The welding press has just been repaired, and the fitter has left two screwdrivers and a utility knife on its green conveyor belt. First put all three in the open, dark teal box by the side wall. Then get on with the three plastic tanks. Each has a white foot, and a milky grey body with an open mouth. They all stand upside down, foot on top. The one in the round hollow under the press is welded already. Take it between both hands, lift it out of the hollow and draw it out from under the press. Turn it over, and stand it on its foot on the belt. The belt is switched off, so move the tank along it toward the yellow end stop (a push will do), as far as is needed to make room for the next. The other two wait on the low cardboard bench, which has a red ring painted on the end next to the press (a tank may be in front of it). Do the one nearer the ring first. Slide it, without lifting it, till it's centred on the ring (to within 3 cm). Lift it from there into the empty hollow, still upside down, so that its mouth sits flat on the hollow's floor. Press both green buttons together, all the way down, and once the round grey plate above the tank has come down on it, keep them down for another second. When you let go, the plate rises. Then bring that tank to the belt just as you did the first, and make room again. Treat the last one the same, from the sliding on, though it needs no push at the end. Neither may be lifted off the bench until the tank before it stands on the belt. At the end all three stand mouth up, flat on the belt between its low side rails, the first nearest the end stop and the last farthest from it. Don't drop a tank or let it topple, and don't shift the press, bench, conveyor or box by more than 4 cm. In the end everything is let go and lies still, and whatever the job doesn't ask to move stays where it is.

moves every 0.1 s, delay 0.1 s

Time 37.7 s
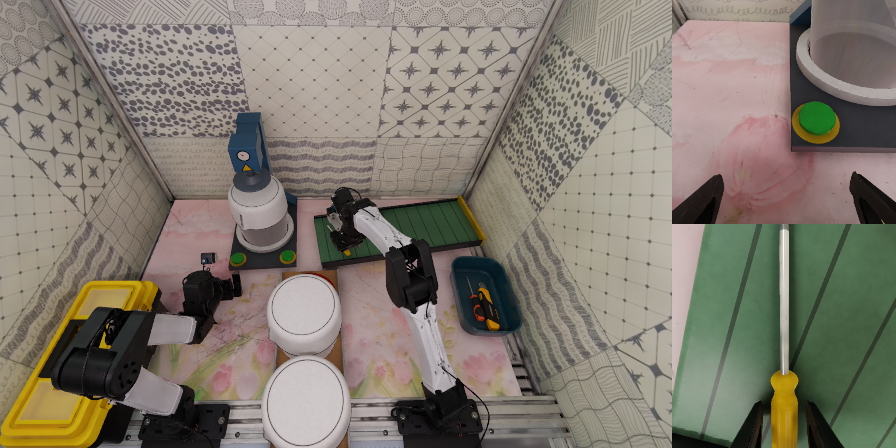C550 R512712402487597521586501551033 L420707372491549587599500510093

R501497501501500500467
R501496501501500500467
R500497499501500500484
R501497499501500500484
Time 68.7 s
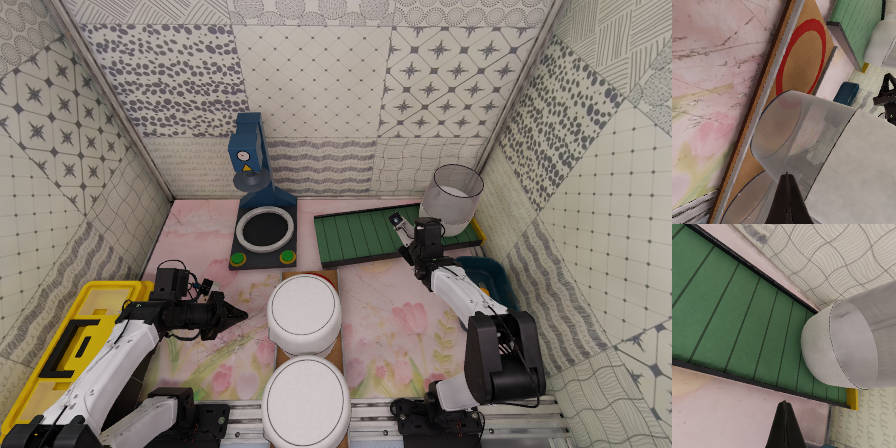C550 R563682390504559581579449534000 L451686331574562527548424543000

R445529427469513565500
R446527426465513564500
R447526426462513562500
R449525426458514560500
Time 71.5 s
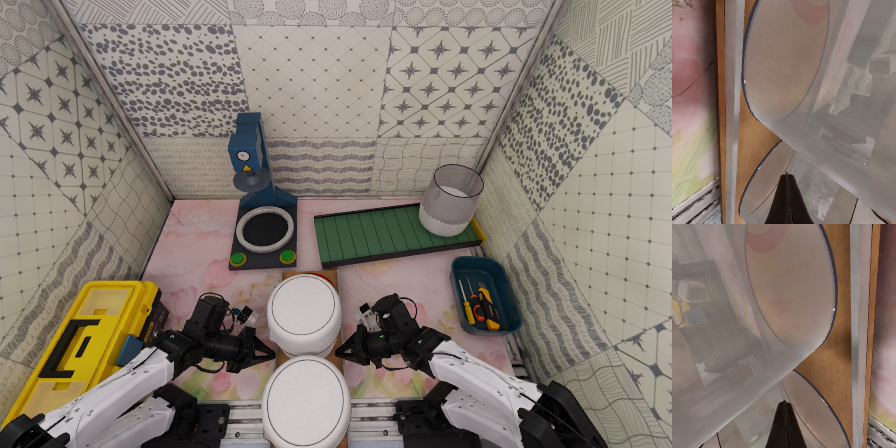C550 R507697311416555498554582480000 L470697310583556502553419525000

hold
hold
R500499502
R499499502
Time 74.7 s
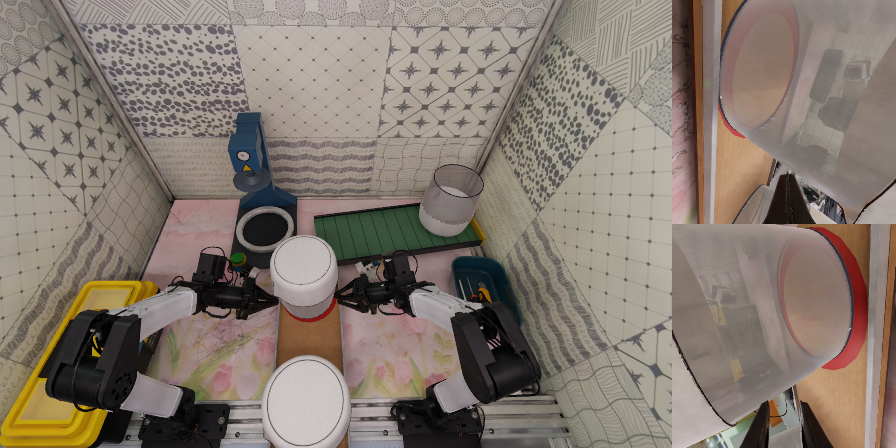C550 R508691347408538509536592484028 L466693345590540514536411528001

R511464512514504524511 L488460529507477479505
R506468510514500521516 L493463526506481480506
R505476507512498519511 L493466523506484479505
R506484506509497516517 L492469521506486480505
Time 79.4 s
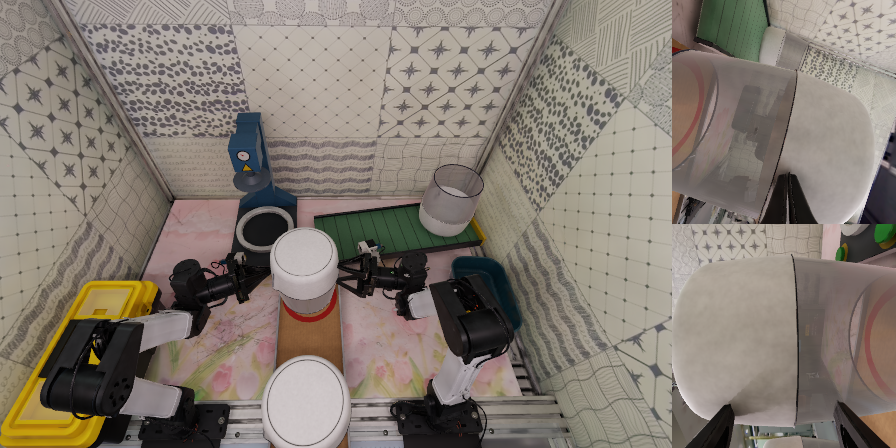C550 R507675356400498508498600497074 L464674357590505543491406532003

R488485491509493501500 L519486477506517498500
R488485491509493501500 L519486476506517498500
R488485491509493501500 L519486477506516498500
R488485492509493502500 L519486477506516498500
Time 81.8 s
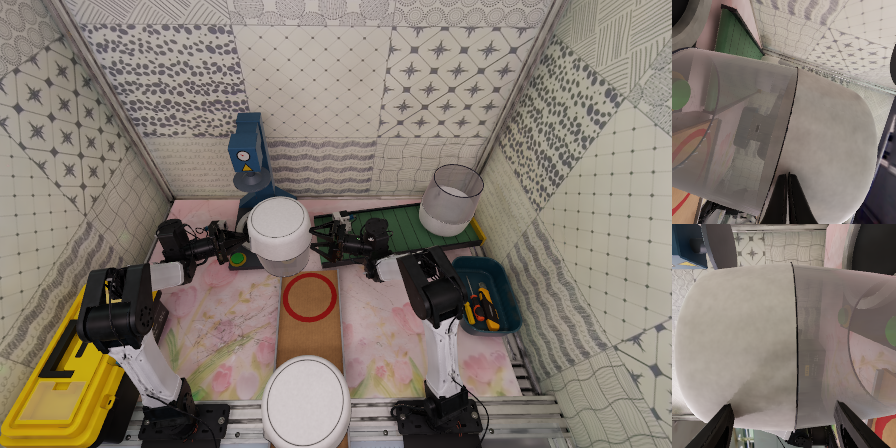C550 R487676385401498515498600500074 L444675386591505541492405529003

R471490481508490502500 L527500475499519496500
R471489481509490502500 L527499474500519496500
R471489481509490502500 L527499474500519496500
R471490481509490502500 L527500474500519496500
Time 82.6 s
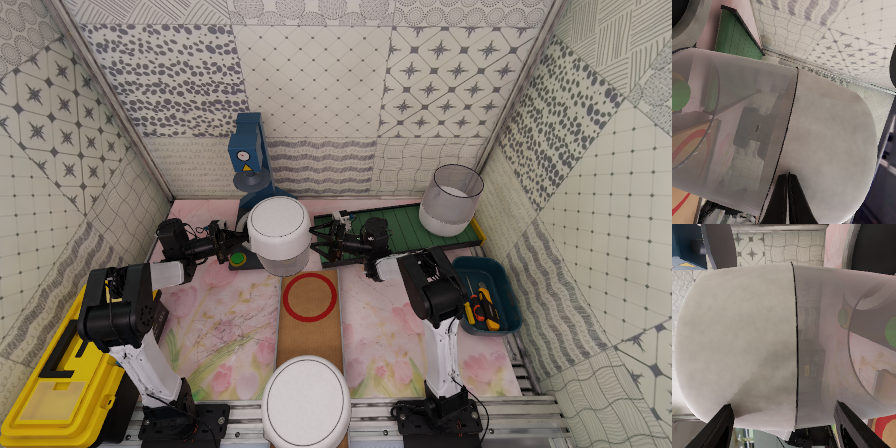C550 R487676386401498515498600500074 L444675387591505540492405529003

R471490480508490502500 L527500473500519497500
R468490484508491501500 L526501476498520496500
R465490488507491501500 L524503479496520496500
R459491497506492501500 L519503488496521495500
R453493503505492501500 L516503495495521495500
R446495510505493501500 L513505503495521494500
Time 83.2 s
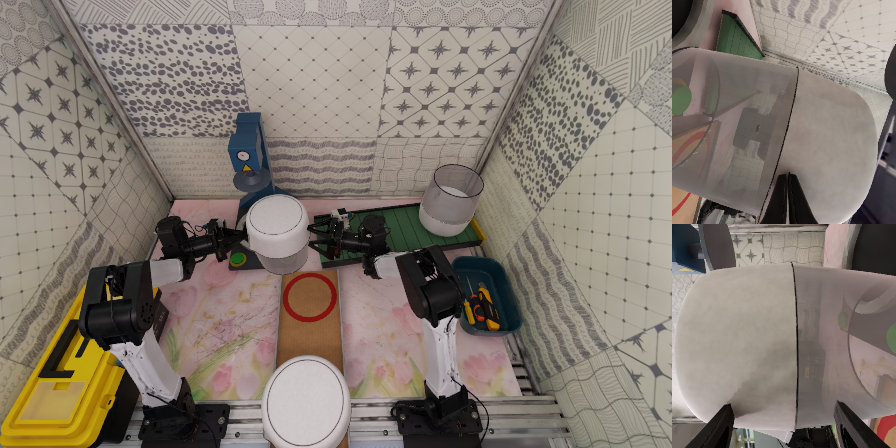C550 R485676389401499515499600499074 L442675390591505540492405530003

R442496512504493501500 L511505507494521494500
R438497514504493500500 L511506511494521494500
R436497513504493500500 L512506514493521494500
R435497511504492500500 L514506515494520494500
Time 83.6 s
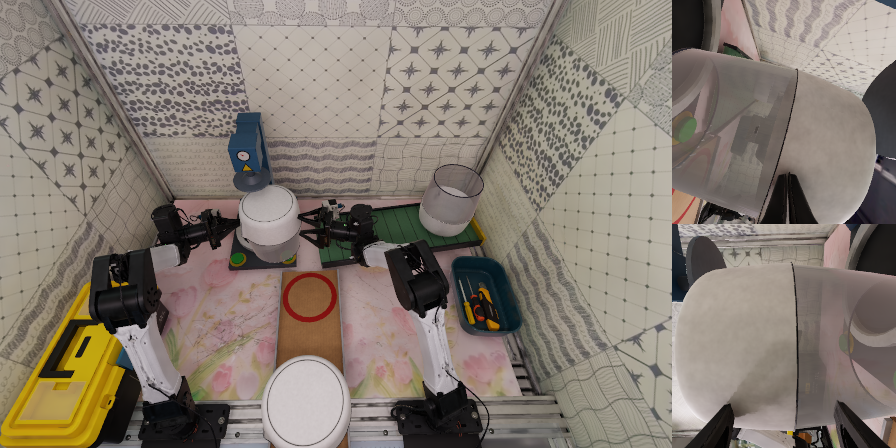C550 R477677400401499517499600498074 L433677402591505541491406532003

R434498507504491500500 L515507515494519494500
R436497501505491501500 L519507512495519494500
R437496495506490501500 L522505509496520494500
R443491486508489502500 L528502501498520495500
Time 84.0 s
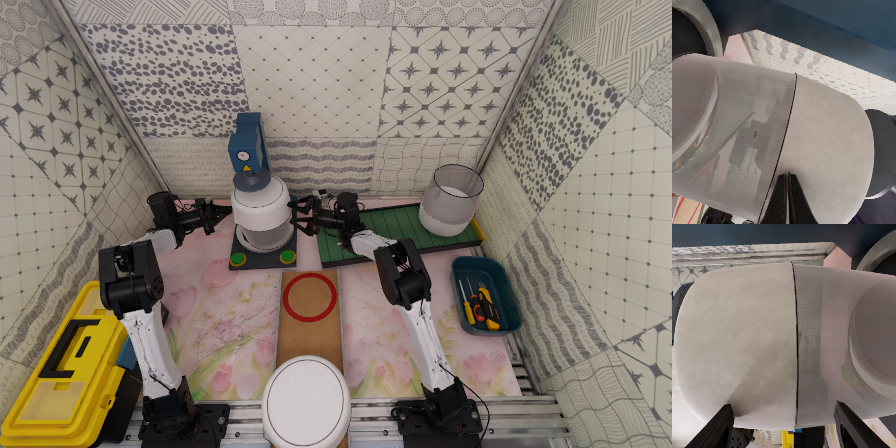C550 R468678413402500519499600497074 L425678416590506544490406532003

R447487479510488503500 L532500494500521495500
R453487472510488503500 L538500484500521495500
R456488468510488503500 L541501479499522494500
R458489466509489502500 L543502476498522494500
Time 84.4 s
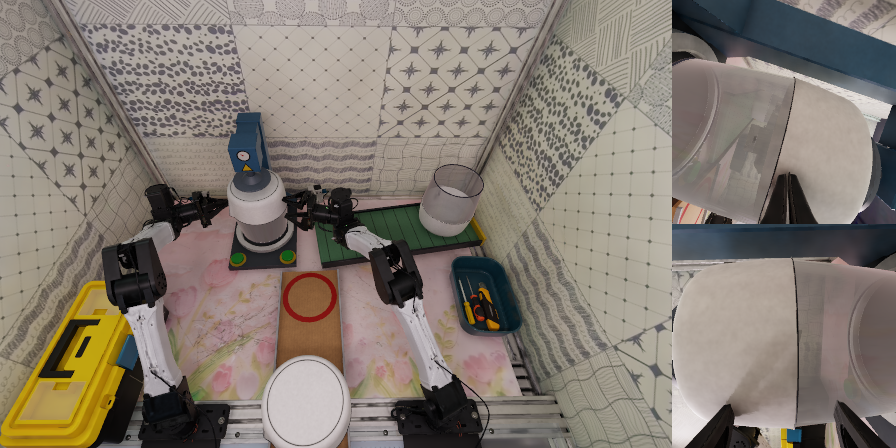C550 R464678417402499519499600499074 L421678422589506545491405531003

R458488466509489502500 L543502476498522494500
R458488466509488502500 L543501476498522494500
R458488466509489502500 L543501476498521494500
R458488466509489502500 L543501476498521493500
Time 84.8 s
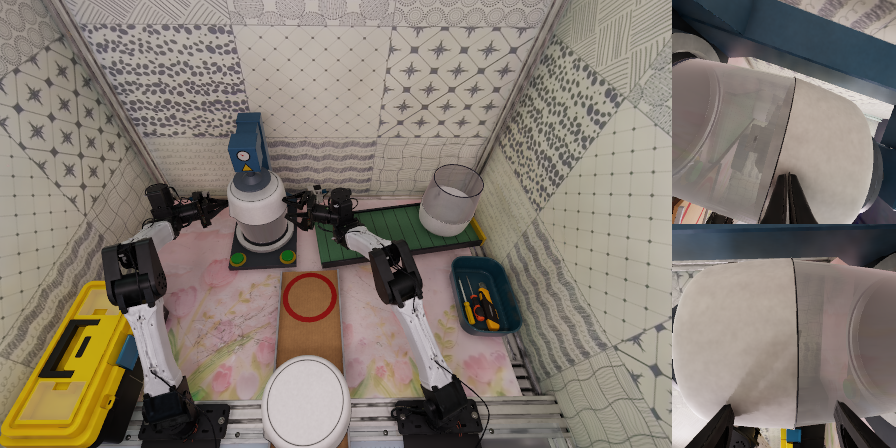C550 R464678417402499519499600498074 L421678421589507544492405531003

R458487466509488503500 L543501477498521493500
R458487466509488503500 L543500477498521493500
R458487466509488503500 L543500477498521493500
R458487466509489503500 L543501476498521493500
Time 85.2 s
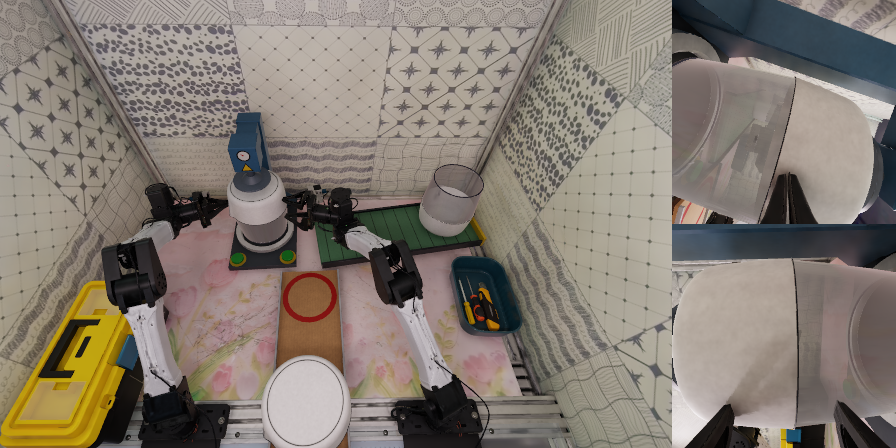C550 R464678417402499519499600498074 L421678421589507544492405531003

R458487465509489503500 L543501476498521493500
R458492465509488503500 L543506475498521493500
R458498464509488502500 L543512474499521493500
R458505463508488502500 L543518473498521493500
R459512462507488501500 L543523472497521493500
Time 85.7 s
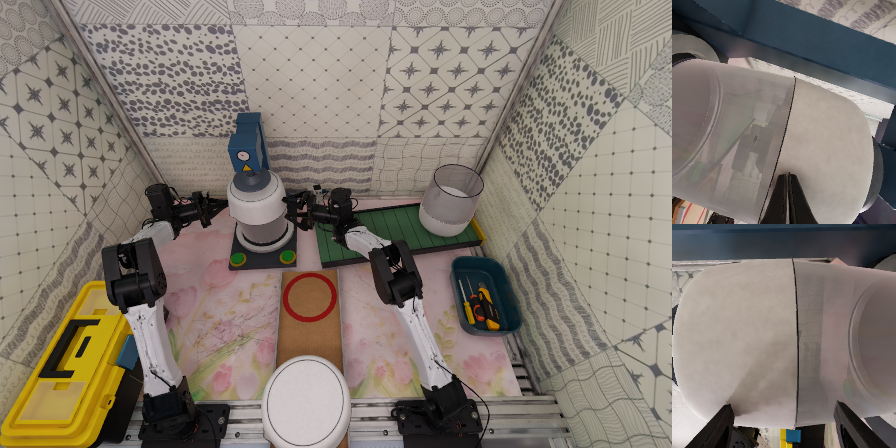C550 R464679417402499519499600499074 L421679421589507544492405530003

R459514462507488501500 L544524473496521493500
R459514462507488501500 L543522473496521493500
R458512463507488501500 L543518473496521493500
R458514463505489501500 L543520473494521493500
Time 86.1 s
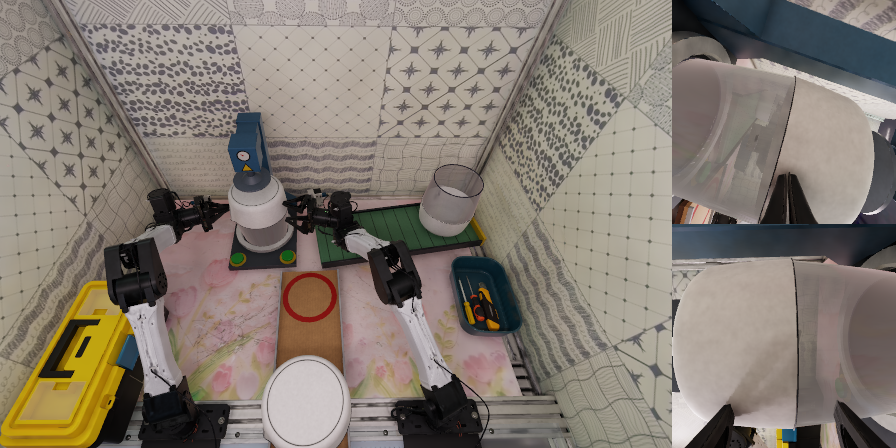C550 R464683417402500519500600498074 L421682421590506544492405531003

R458513463504489500500 L543519473494521492500
R459512463503489500500 L543519473493520492500
R458512464503488500500 L543519474492520492500
R458512463503488500500 L543519474492520492500
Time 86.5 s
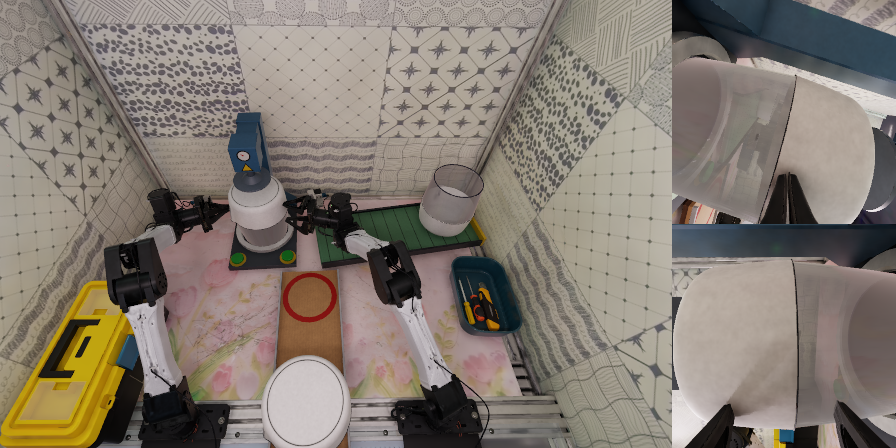C550 R464683417402499519499600500074 L421683420590506543493405529003

R458512463503488500500 L543519474492520492500
R458512463502488500500 L543519474492520492500
R458512463502488500500 L543519474492520492500
R458512463503488500500 L543519474492520492500
R468516472501491499500 L531521478492516492500
R478520480500493499500 L519523481491512493500
R488519489500496499500 L506524486492508494500
R498519498500498499500 L493526491492503496500
R510508497 L487511491495502497500
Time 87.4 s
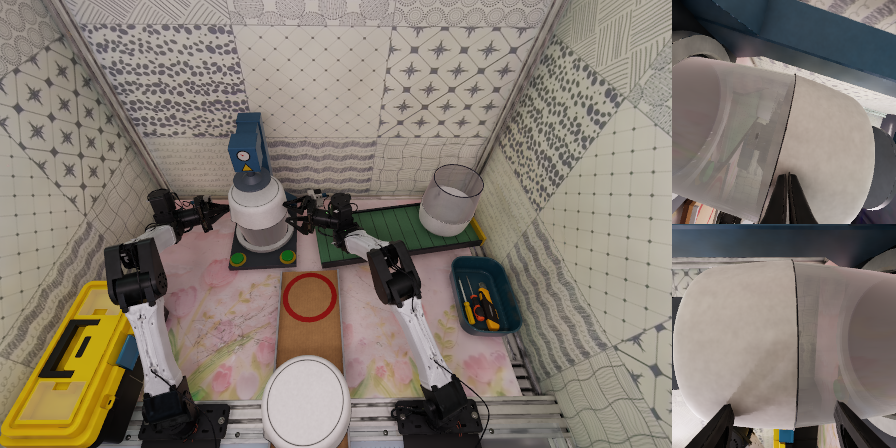C550 R464683416402499519499600501074 L421683420590506543492405529003

R521497497501497500500 L481495491498500499500
R524511497498507491490 L477506491494487509500
R525515499497518482490 L473518490490474518500
R526521481495523466471 L478535464479464532500
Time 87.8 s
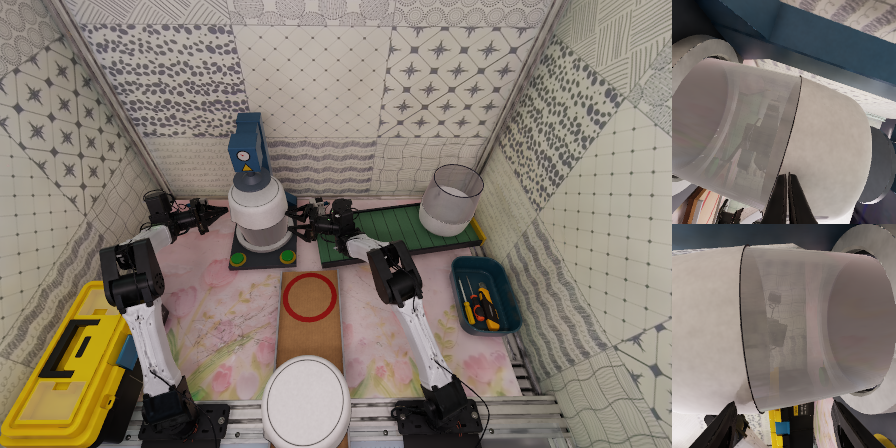C550 R467692413402507519505600492067 L417684418588510547493406532003

R524528464494523453476 L482550442470460542500
R518532452494514447469 L495556429468468549500
R512538448494505445481 L506556428468479553500
R508539459495498448476 L518549447476491543496
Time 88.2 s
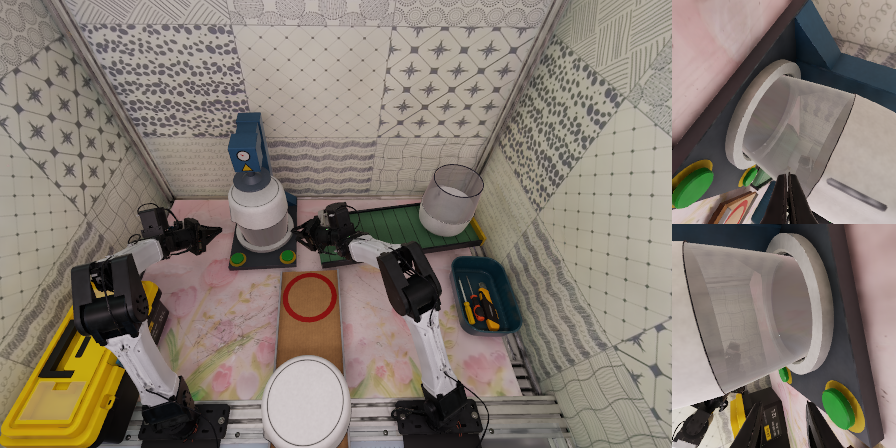C550 R472696401417544534541590482028 L416692402556551565512417555003

R509536470496496452485 L521543461483498532500
R501519489502495467484 L512541475489501517500
R493516500504496479493 L506539484494501506500
R496531502501498488500 L500530486495501501500
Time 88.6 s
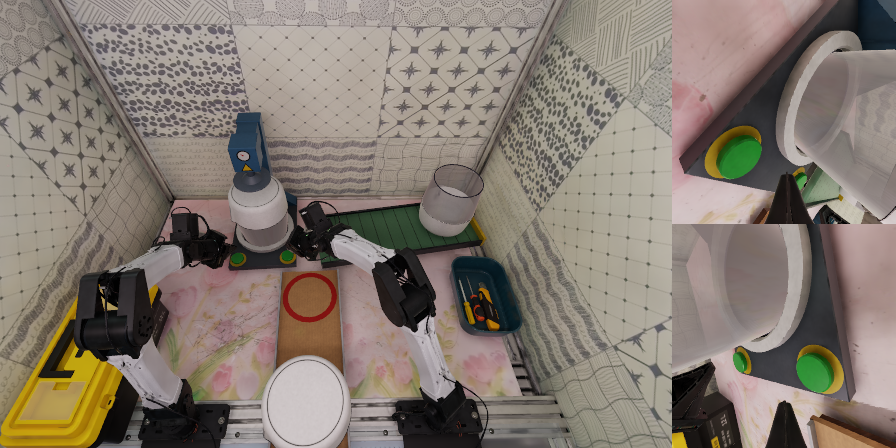C550 R468699392437570532571570487000 L426701393538573557533431565000

R499540502499499493500 L500524488494501500500
R503538502498500496500 L500525490494501500500
R503533503 L500530490494501500500
R505535501499500496500 L499538486491501500500
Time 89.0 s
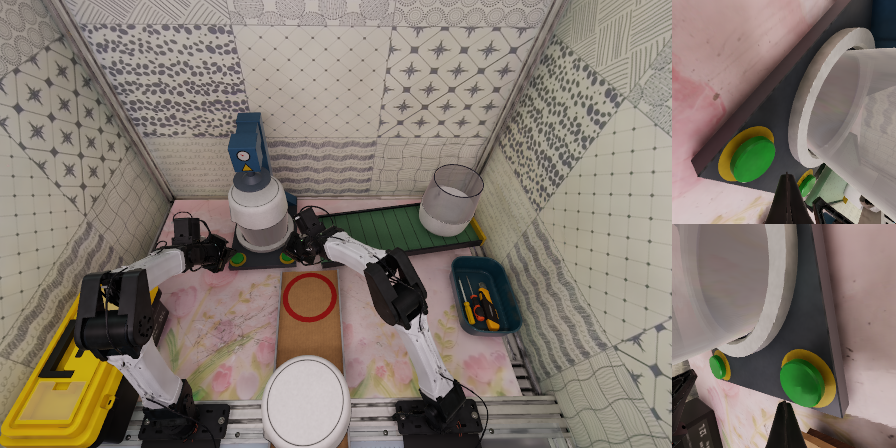C550 R467707391441575530575565487000 L426704391538573557533432565000

R508539498497500495500 L499544481488500501500
R512544493494500492500 L498544476486500501500
R516548489492501490500 L497543473485500502500
R516548489492501490500 L497535477487500502500
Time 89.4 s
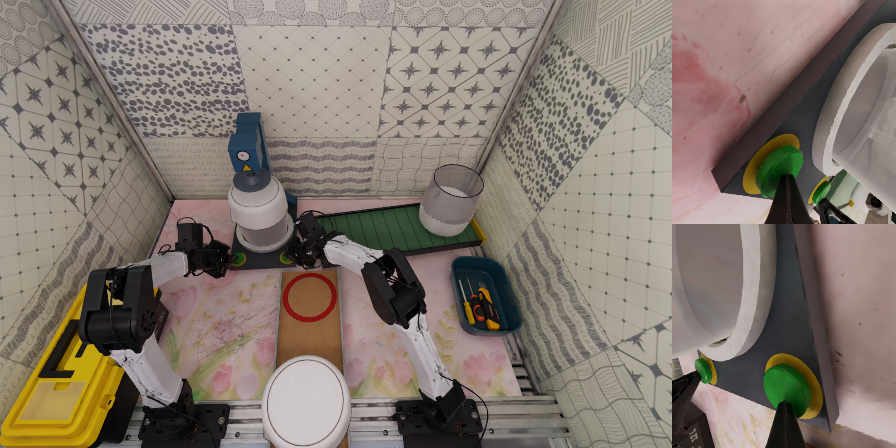C550 R467711391441576529576564486000 L426710389537575554533435568000

R516547489492500490500 L497533478488500501500
R515544489491500490500 L498532478488500501500
R515542489491500490500 L498532478488500501500
R515541489492501490500 L498532478488500501500
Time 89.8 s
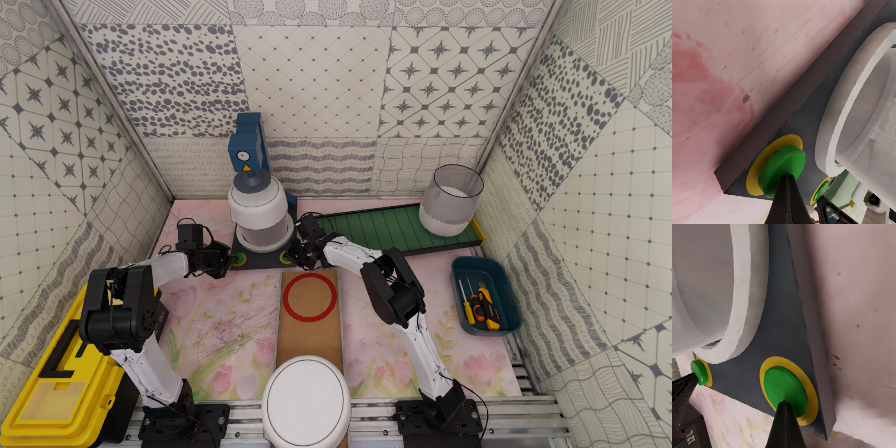C550 R467712391442576529576564486000 L426710389537575554533435568000

R515539490492501490500 L498532478488500501500
R514537490493500491500 L498530478488500501500
R514537491493500491500 L498525480489500501500
R514537491493501491500 L498521481489500501500
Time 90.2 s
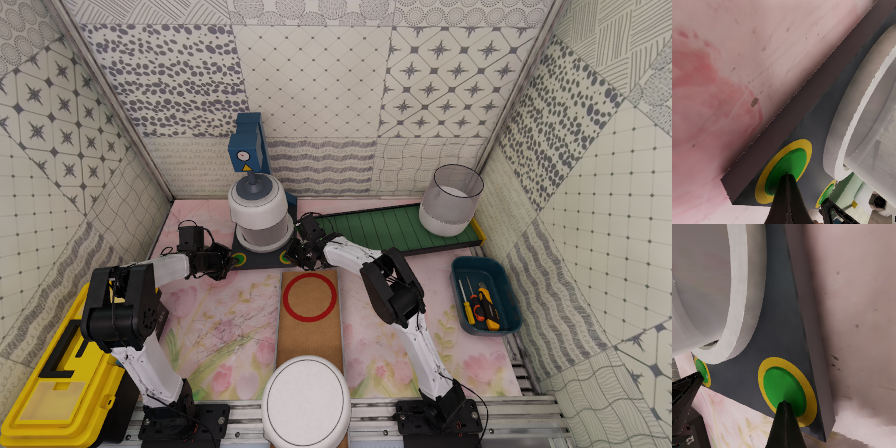C550 R467713391442576529576564486000 L426713389538576553534435568000

R514537491493501491500 L498521481489500501500
R514537491493501491500 L498521481489499501500
R514537491493501491500 L498521481489499501500
R514537491493501491500 L498521481489499501500
R514537491493501491500 L498521481489499501500
R514537491493501491500 L498521481489499501500
R514537491493501491500 L498521481489499501500
R514537491493501491500 L498521481489499501500
R514537491493501491500 L498521481489499501500
R514537491492501491500 L498521481489499501500
R514537491493501491500 L498521481489499501500
R514537491493501491500 L498521481489499501500
R514537491493501491500 L498521481489499501500
R514537491493501491500 L498521481489499501500
R506512500498500496500 L500503492495500500500
R498487508503500501500 L501484502501501499500
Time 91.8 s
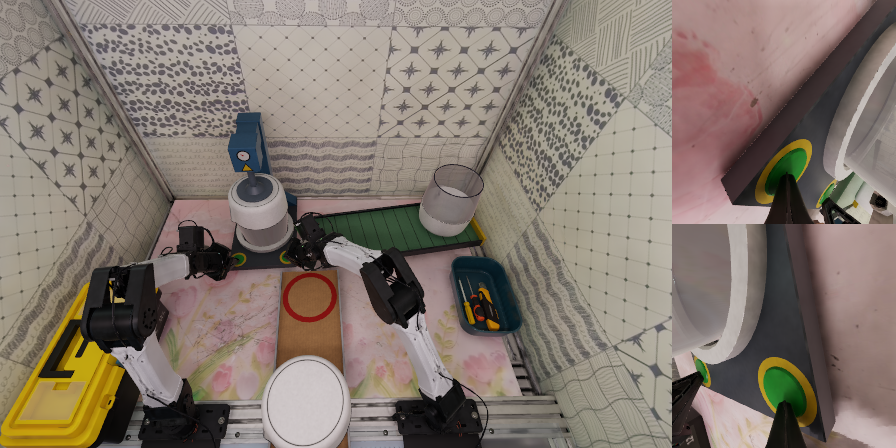C550 R467713391442576529576564486000 L426713389538576553534435568000

R488459513506500519500 L508460505508504483500
R480433516509500538500 L514435507515506467500
R490410516509497553530 L504418517522511456514
R503387519511495562530 L496404528528514451506
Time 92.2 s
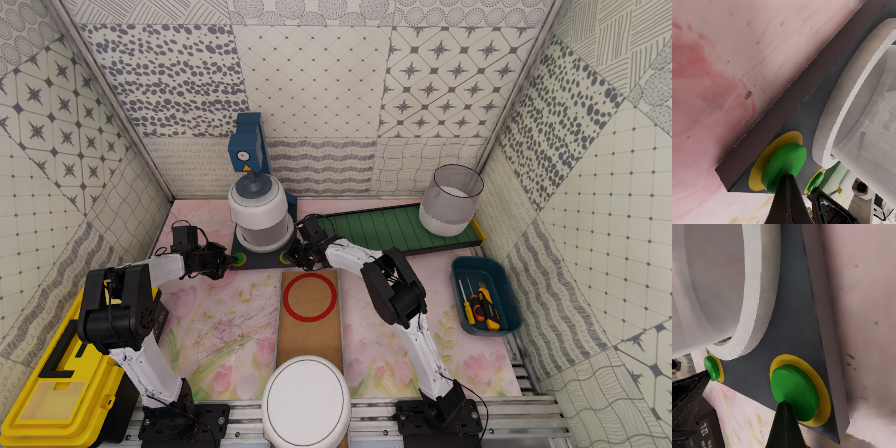C550 R465710390432568529567573485005 L426708389549568555524430567001

R514388531512492559540 L487409543530519454500
R519398537513489553540 L483420551529524459500
R510425540512485542535 L492441550524528468500
R501458539510482532516 L500454543520530476500
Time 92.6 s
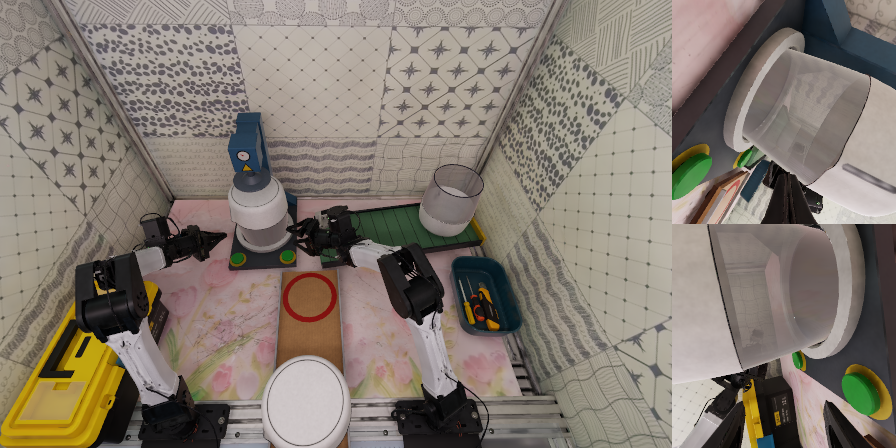C550 R471689401408525530522597487065 L417693403574530561494413550003

R493484537507483521500 L508462536518527484500
R492494533506486514500 L510467532516522489500
R493487526507492509500 L513473522512515494500
R495479524509497506500 L515477518510509498500
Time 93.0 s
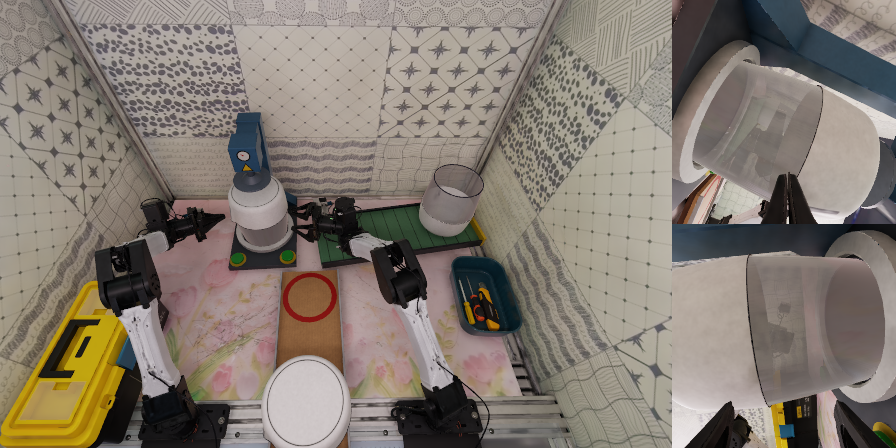C550 R468689415402505519504599491074 L415689418587510549488409540003

R500479515508499504500 L512477509509506500500
R503483509506500503500 L508476505509505501500
R504491505504500502500 L504477503509504501500
R505494504503500502500 L503480502508504500500
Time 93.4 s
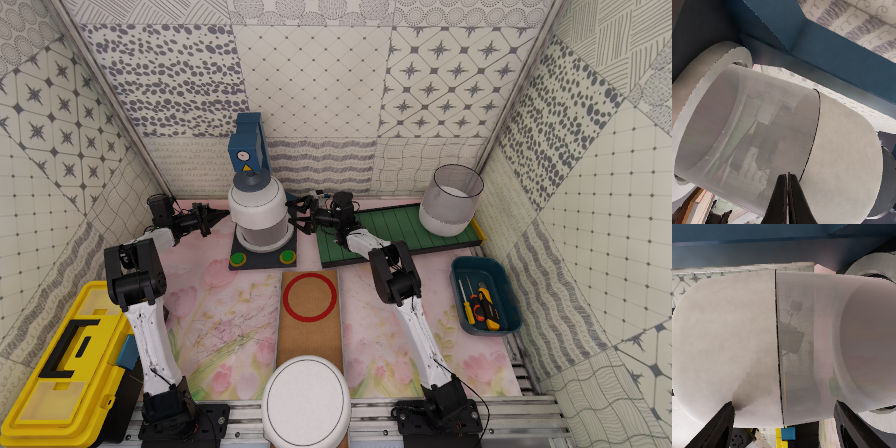C550 R466686418402501518500600496074 L418689421589508546488409539003

R505494504503500502500 L503482501507504500500
R505494504503500501500 L503482501507504500500
R504493504503500501500 L503483501507503500500
R504492503503500501500 L503488500505503500500
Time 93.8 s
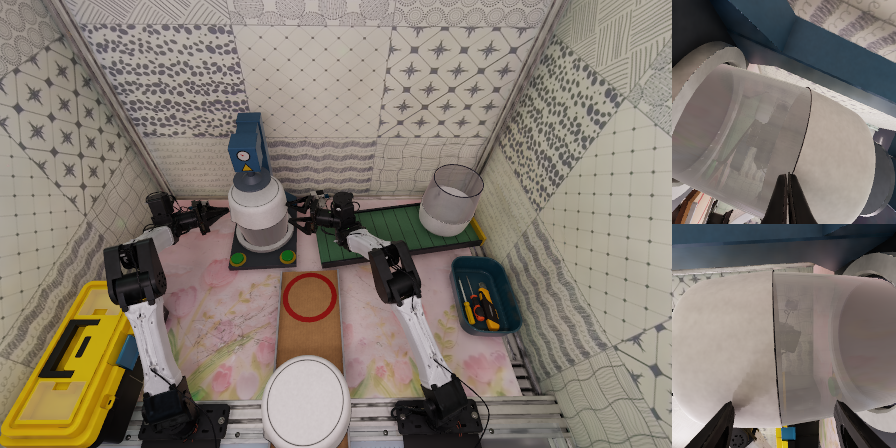C550 R467686419402501518500600495074 L417686421589507545489408537003

R502493502503500501500 L503493499503502500500
R500496500 L502495499
R499497499 L501497500
R499498499 L499498500
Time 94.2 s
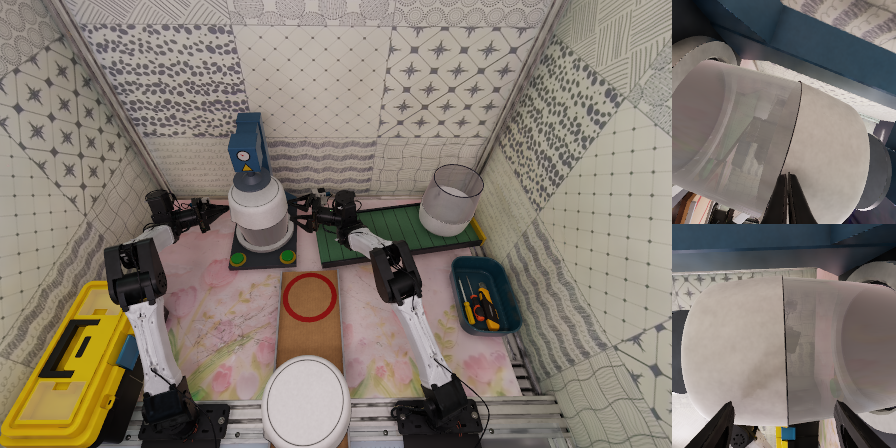C550 R468684420402500518499600497074 L418684421590506543490407534003

L499498500
L499498501
L499498501
hold
hold
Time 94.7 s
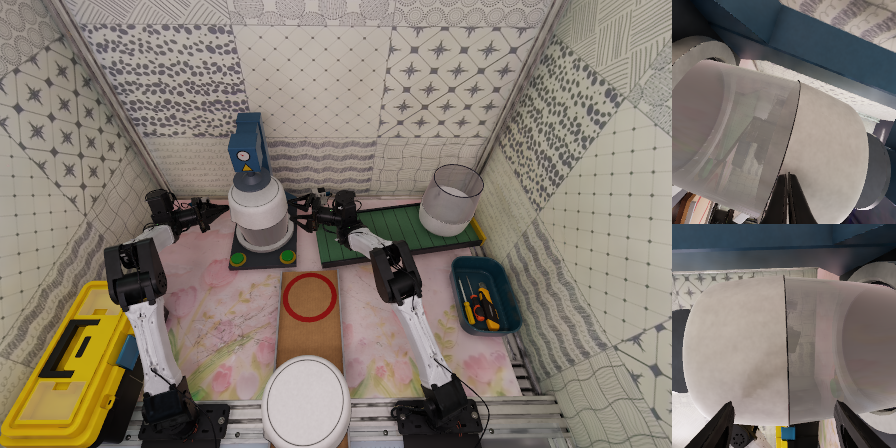C550 R468684420402500518499600498074 L418684421590505543490406534003

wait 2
R497500498 L503500500
R495500496500499500500 L507500499500501500500
R493500496 L510500499
R493500495500498500500 L512500499500502500500
R490500493500497500500 L513500498500504500500
R487500491500495500500 L512500496499505499500
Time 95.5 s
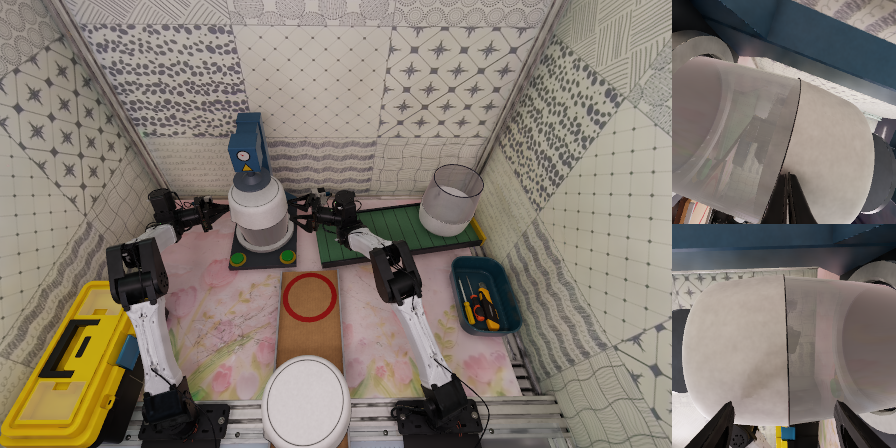C550 R467684419402499518499600498074 L421684421591505541490406533003

R480500485500493500500 L520499493499508498500
R475503480499492500500 L530500489499511497500
R471505476499492500500 L539499485499515496500
R465503470499490500500 L548496481499518495500
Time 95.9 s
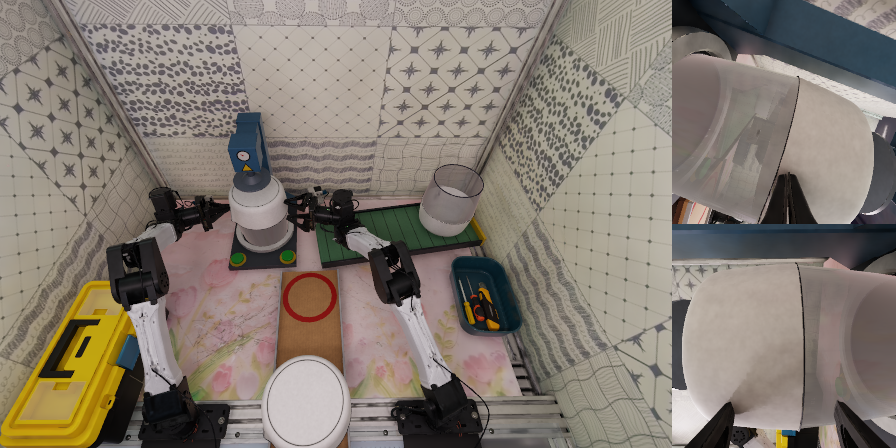C550 R465682418401498515498600500074 L421683421591505541491406533003

R463493468502490501500 L550490480500519495500
R462484467504489502500 L552485480501519496500
R462473466505489502500 L552475480503519496500
R463462466507490503500 L552467479504519496500
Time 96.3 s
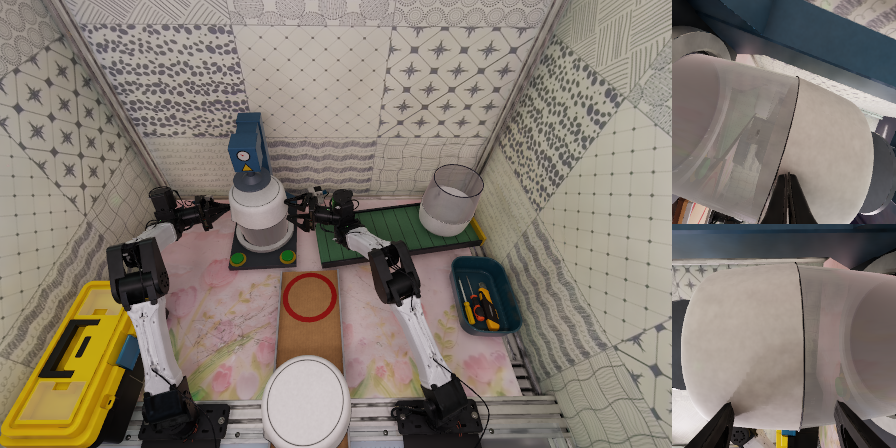C550 R465682418401498515498600500074 L421683421591506540491406533003

R463458466507490503500 L551464478504519496500
R463454466507490503500 L551461478504519496500
R463450465507490503500 L552456478504519496500
R463447464507490504500 L552452478505519497500
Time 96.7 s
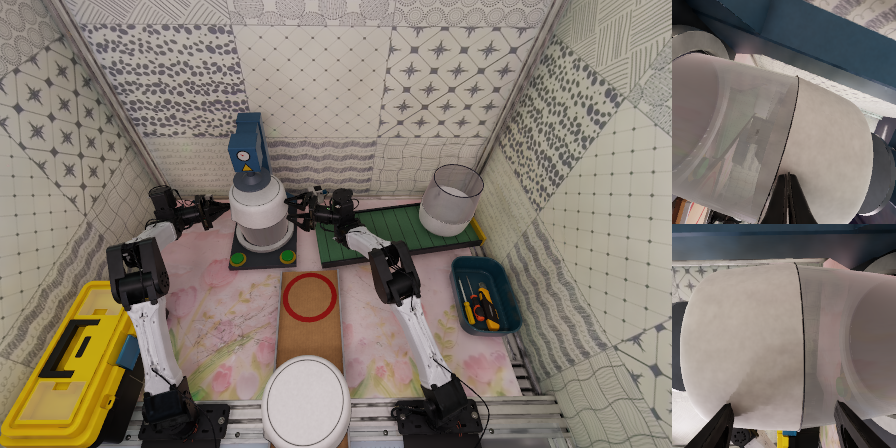C550 R465681418401499515498600499074 L421682422591506540491406534003

R463446463508489504500 L552451477506519497500
R463445463509489504500 L552451477507519497500
R463449463508489504500 L552455476507519497500
R463453462508489503500 L552460476506519497500
